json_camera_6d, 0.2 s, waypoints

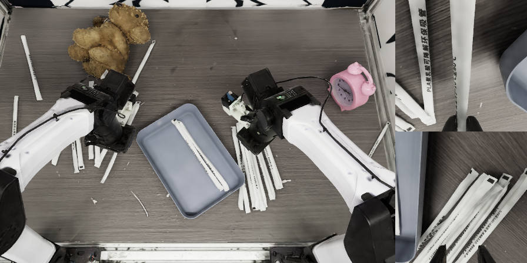R 135 18 789, -9 25 96, 71 -66 24, 27. L -205 35 820, -2 36 93, 95 31 -10, 7. Camera 843, 0 -32 -95
{"right": {"position": [0.135, 0.018, 0.789], "rotation": [-0.695, -0.709, 0.121, 0.713, -0.658, 0.241], "gripper": 0.027}, "left": {"position": [-0.205, 0.035, 0.820], "rotation": [0.324, -0.880, 0.348, 0.946, 0.309, -0.100], "gripper": 0.007}}

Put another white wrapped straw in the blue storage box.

{"right": {"position": [0.172, 0.009, 0.785], "rotation": [-0.769, -0.630, 0.113, 0.635, -0.728, 0.258], "gripper": 0.027}, "left": {"position": [-0.201, 0.028, 0.810], "rotation": [0.323, -0.891, 0.319, 0.946, 0.307, -0.101], "gripper": 0.006}}
